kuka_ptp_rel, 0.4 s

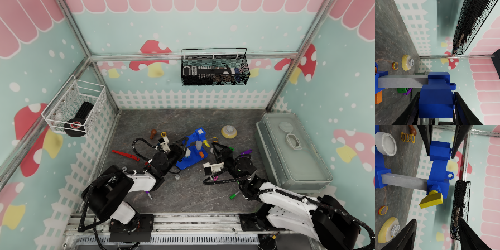R joints 41 62 19 39 9 -96, 286 -89 210, 84 53 -7, -2 16 99, 57. L joints -38 88 24 66 0 -89, 329 51 196, 80 -60 4, -4 2 100, 42. Camera -115 47 883, 63 -1 -78, -1 -100 0

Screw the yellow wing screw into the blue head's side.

R: PTP_REL {A1 1.77, A2 2.63, A3 -1.49, A4 6.14, A5 2.62, A6 -6.11}
R: GRIP(58.4)
L: GRIP(26.8)
